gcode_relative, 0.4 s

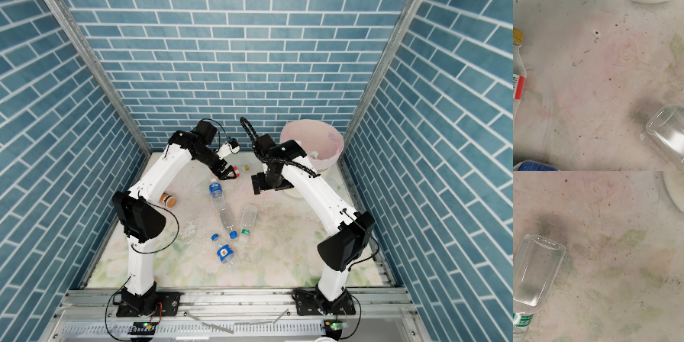R 335 -120 226, 25 4 -97, 20 -98 1, 94. L 438 48 208, 20 -51 -84, -82 -56 14, 94. Camera -55 -60 797, 64 -1 -77, -1 -100 1

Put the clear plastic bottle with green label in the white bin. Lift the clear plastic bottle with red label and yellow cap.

T1 G91 G1 X-4.6 Y23.8 Z-29.9 A1.4 B6.4 C-6.9 S95.0
T2 G91 G1 X27.0 Y16.2 Z-20.5 A7.0 B-4.4 C-3.6 S94.5
